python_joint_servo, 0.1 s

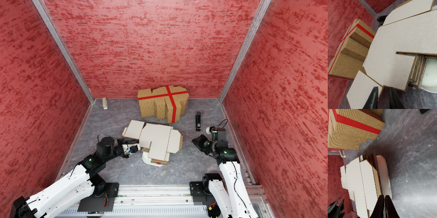R joints 0 39 40 -49 -27 44, 208 -229 176, 59 44 -67, -31 -65 -70, 0. L joints -37 39 22 -6 12 50, 207 105 169, 60 -70 -39, -71 -24 -66, 13. Camera -156 -41 891, 65 -2 -76, -2 -100 1
right.servo_j([-0.001, 0.688, 0.699, -0.858, -0.464, 0.766])
right.gripper.move(0.000)
left.servo_j([-0.641, 0.677, 0.377, -0.098, 0.202, 0.881])
left.gripper.move(0.013)

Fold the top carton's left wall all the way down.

left.servo_j([-0.321, 0.758, 0.450, -0.187, 0.682, 0.906])
left.gripper.move(0.012)
